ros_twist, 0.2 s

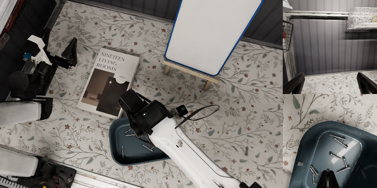R 244 -26 86, 13 -13 -98, -73 -69 -1, 4. L 421 339 229, 96 -13 26, -13 -99 -2, 90. Camera 136 -5 750, 31 8 -95, 27 -96 0

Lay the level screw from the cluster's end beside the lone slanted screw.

right_twist: {linear: {x: 0.025, y: -0.298, z: -0.014}, angular: {x: -0.03, y: 0.01, z: 0.67}}
right_gripper: {position: 0.000}
left_twist: {linear: {x: 0.000, y: 0.000, z: 0.000}, angular: {x: 0.00, y: 0.00, z: 0.00}}
left_gripper: {position: 0.090}
